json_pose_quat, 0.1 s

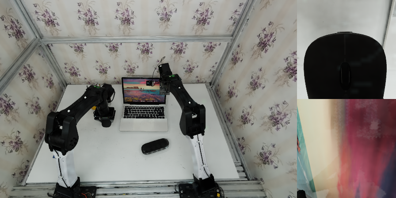R 599 -169 150, 66 -3 -75, 75 -3 66, 89. L 361 182 95, -2 1 -100, -3 -100 -1, 56. Camera -130 -41 876, 64 -2 -77, -3 -100 1
{"right": {"position": [0.599, -0.169, 0.150], "rotation": [0.254, 0.675, 0.649, 0.241], "gripper": 0.089}, "left": {"position": [0.361, 0.182, 0.095], "rotation": [0.005, -1.000, 0.016, 0.010], "gripper": 0.056}}

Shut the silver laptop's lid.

{"right": {"position": [0.583, -0.171, 0.162], "rotation": [0.253, 0.672, 0.652, 0.243]}, "left": {"gripper": 0.045}}
